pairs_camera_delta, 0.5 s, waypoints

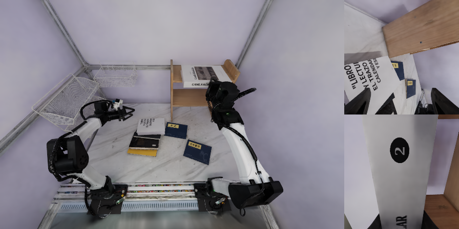R 212 -169 574, 5 -76 65, -3 65 76, 36. L -286 -13 762, 83 -17 54, 45 -37 -81, 79. Camera 795, 1 -63 -77

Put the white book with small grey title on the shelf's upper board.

R: position x=-5 y=-40 z=+26 rotation rx=+1.9 ry=-0.4 rz=-1.7 grip=-36 | L: position x=-35 y=+67 z=+90 rotation rx=-28.4 ry=+1.2 rz=-18.6 grip=+1
